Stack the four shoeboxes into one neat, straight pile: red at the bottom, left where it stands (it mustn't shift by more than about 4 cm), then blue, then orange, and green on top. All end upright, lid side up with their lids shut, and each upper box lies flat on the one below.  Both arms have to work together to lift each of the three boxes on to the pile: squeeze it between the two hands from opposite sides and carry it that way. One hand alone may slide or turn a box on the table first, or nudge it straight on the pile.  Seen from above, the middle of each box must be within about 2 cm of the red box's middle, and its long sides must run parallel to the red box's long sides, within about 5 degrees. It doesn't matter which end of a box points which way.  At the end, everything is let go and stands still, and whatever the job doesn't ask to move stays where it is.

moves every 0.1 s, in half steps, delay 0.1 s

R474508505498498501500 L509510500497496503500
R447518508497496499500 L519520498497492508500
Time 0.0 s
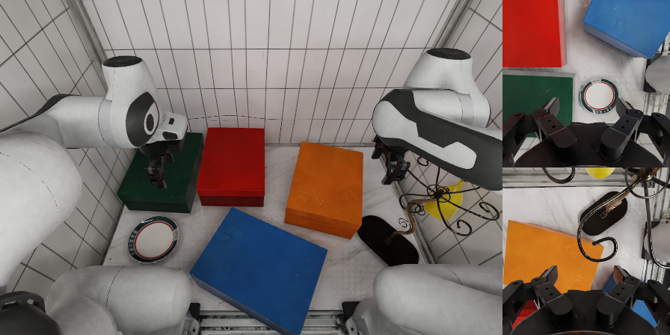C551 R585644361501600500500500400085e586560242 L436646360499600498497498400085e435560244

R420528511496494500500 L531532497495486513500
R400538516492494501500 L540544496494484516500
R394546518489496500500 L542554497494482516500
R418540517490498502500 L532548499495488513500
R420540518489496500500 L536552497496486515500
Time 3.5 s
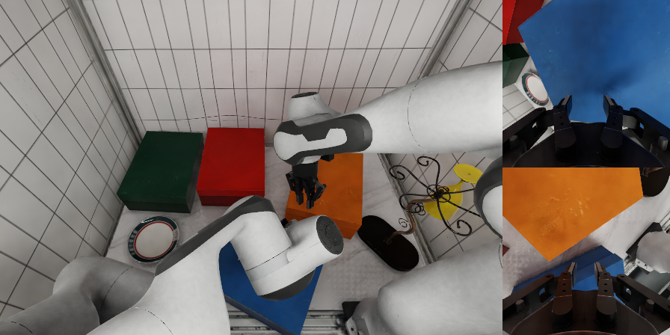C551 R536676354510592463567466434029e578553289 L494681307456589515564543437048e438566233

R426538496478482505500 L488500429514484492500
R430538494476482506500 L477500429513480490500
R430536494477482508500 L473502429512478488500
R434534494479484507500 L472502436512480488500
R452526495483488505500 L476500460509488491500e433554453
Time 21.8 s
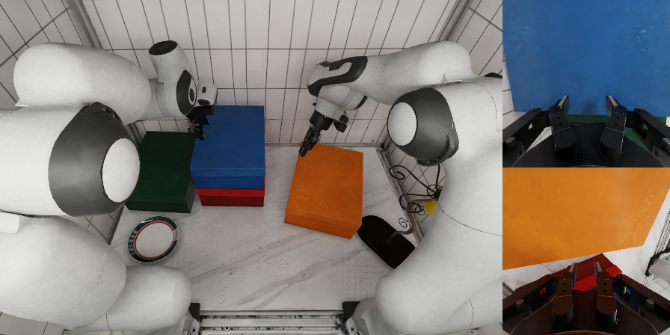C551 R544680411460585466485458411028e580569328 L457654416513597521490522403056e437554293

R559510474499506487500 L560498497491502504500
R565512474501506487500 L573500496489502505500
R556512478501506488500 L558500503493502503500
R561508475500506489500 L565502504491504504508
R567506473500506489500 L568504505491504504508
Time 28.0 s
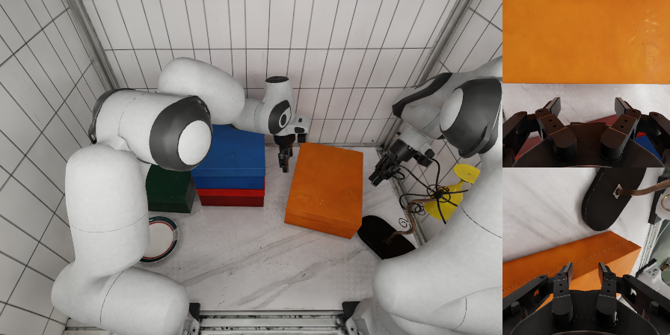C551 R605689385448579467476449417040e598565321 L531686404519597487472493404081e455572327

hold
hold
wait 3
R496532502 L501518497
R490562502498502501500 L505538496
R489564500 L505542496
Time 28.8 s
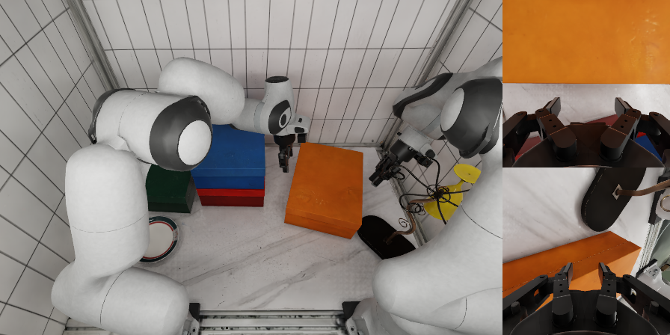C551 R605689385448579467476450417040e598565321 L531687404519597487472493404081e455572328

R486584502 L507560495
R486598504 L509572496
R487602506 L508576499
R488598503 L509574500
R489592505502496504500 L509570500
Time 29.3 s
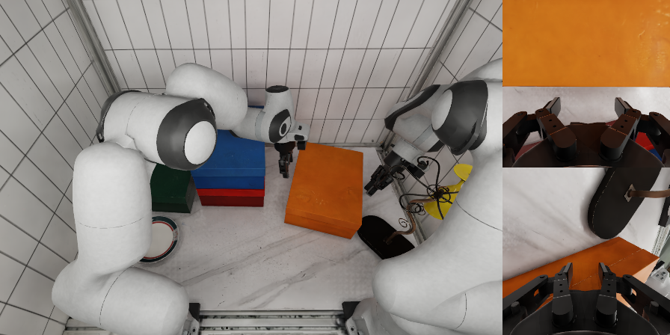C551 R604703383448579467473448419040e599569326 L532695403519597488472493404081e456575330

R476564511502496504500 L513550499
R464540518502496505500 L519532498
R454516525503498507500 L530520493499500498500
R451502528504498509500 L535512491
R459500527503498507500 L536512493498500496500
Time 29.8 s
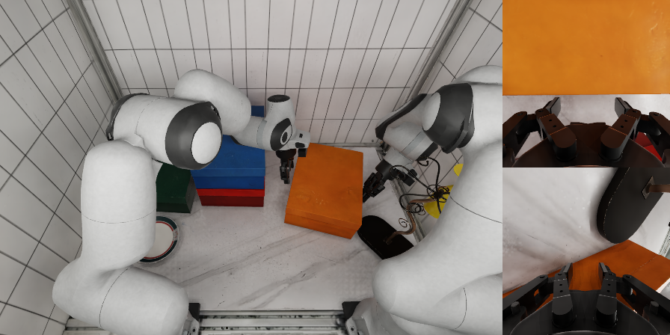C551 R600711382447578466475447419040e599573331 L534701402519597487471493405081e458578332

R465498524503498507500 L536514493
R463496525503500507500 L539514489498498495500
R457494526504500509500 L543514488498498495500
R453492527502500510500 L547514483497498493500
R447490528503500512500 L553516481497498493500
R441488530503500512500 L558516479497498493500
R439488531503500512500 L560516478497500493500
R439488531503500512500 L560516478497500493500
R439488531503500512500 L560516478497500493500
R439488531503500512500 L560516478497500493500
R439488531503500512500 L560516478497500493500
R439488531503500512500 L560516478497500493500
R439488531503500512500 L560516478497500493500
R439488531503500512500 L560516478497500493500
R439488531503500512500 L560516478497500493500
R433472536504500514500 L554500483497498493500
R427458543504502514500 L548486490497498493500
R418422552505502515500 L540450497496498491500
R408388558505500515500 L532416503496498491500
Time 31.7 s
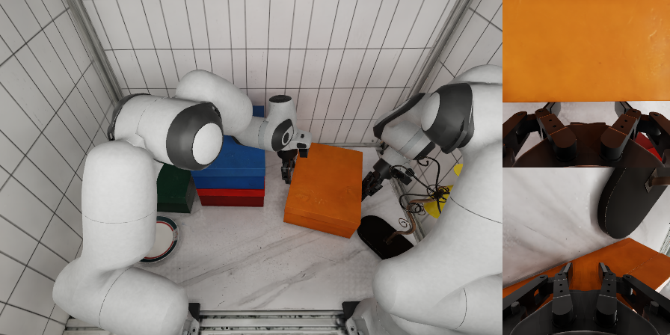C551 R598710384447578467475448418040e599572330 L535701402519597488471494404081e458577332

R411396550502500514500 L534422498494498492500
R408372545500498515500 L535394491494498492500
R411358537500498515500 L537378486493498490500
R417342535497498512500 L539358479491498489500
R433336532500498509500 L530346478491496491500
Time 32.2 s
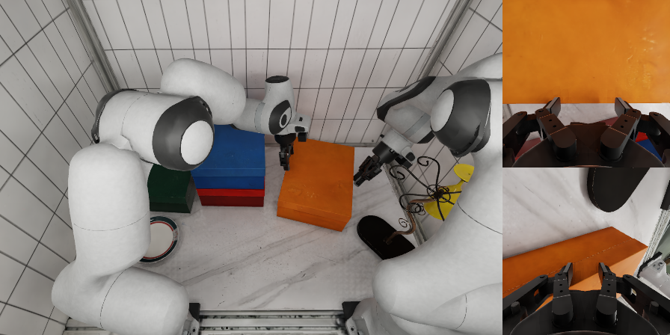C551 R590691390443576469478449417040e596566323 L534684406521597490472496404081e455572327

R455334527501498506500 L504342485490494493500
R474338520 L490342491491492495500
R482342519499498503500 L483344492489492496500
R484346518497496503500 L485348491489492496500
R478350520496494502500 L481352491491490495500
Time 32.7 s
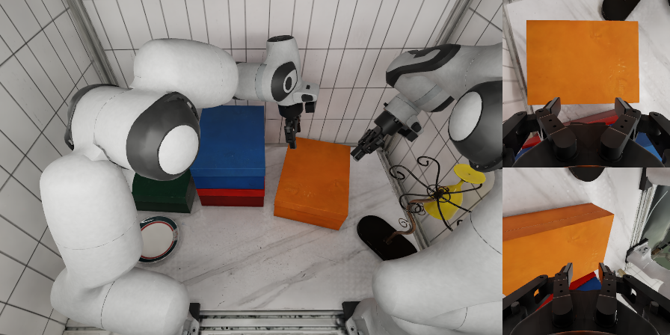C551 R582661393441574469480450416040e593559310 L534654406523597489472496404081e452565318

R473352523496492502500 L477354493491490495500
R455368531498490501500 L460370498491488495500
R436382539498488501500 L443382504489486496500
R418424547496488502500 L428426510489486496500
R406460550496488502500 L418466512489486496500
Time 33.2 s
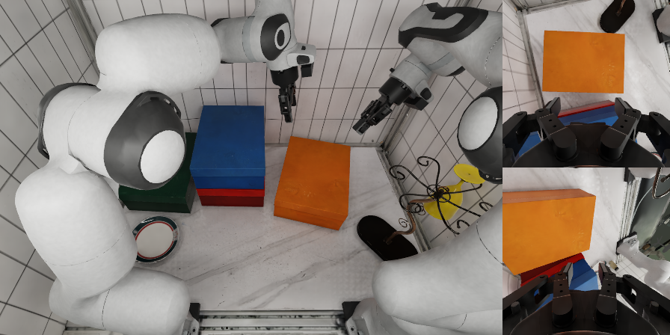C551 R576635396441574468484451414040e591556305 L527628408524597491476496403081e448561312

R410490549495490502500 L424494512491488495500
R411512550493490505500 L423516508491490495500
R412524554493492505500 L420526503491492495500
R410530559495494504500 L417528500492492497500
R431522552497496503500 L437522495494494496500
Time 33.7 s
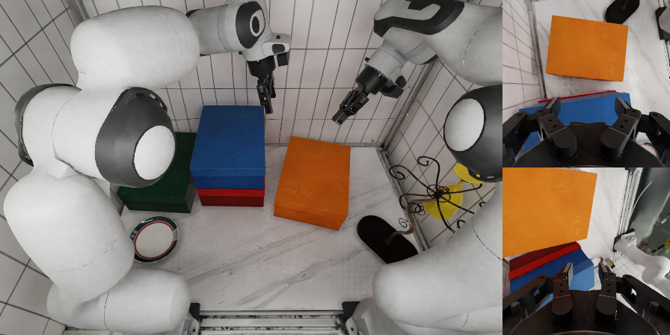C551 R560632401443574464490450414040e589558309 L511626413525596490483495402081e444559310

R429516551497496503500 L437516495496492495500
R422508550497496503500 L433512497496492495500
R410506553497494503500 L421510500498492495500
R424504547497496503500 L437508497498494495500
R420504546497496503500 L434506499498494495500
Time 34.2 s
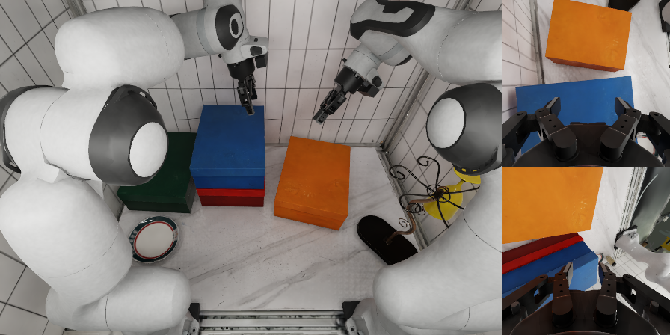C551 R547635406443573462493450414040e586561315 L497629416525596490488493401081e442559309

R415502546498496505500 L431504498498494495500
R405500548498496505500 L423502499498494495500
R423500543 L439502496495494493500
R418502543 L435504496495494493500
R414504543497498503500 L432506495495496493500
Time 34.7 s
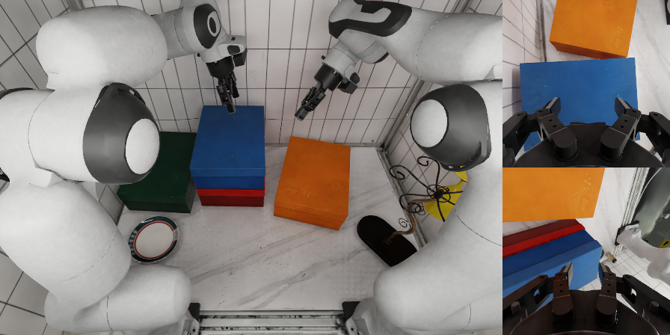C551 R533635410444572460496450414040e583564321 L482629419526596492491494401081e439558307

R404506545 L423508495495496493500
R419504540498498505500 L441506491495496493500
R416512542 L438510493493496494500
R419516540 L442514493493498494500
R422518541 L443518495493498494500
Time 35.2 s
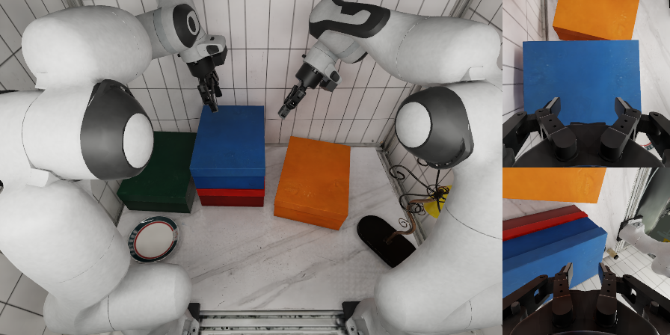C551 R519636414444572460498450413040e580567325 L468630421526596493494494400081e436558307

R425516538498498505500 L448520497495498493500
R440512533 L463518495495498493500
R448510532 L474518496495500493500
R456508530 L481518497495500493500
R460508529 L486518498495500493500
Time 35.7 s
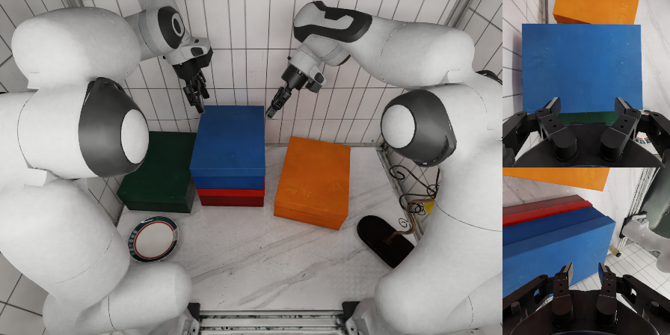C551 R509639417444572459499450413040e577571330 L458632422526596493495494400081e435558307

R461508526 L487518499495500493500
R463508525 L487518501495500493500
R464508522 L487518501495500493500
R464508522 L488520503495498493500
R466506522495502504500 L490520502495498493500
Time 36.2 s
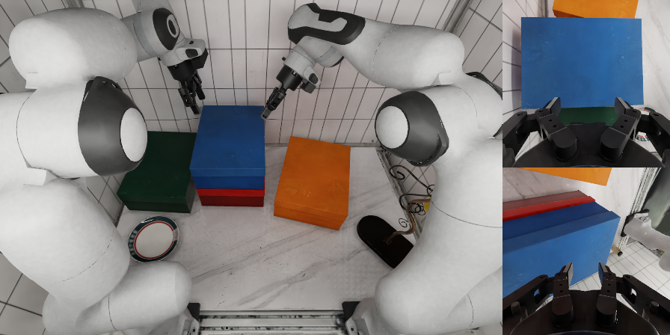C551 R506640418444572459500450413040e575573332 L455633422526596493495494400081e434558308

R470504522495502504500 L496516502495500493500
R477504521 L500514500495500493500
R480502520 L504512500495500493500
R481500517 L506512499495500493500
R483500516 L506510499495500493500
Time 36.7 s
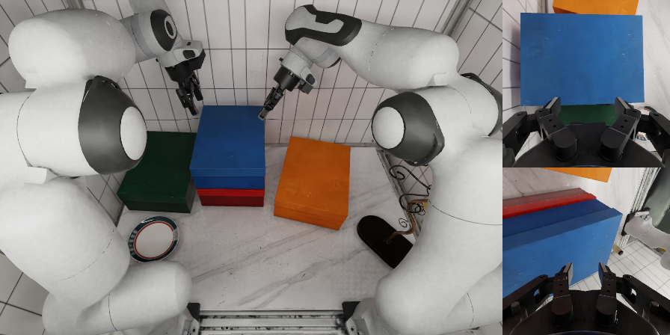C551 R504641419443572459499450413040e575574333 L453634422526596492495493400081e434558308

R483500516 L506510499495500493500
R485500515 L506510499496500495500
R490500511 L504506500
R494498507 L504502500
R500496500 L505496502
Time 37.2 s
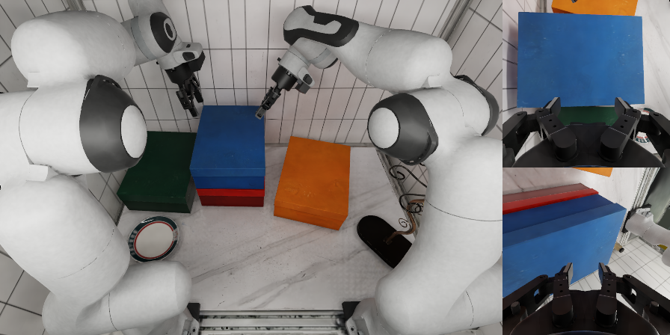C551 R501642421442570459499449414040e574576335 L453636422528595491496491400081e433558309

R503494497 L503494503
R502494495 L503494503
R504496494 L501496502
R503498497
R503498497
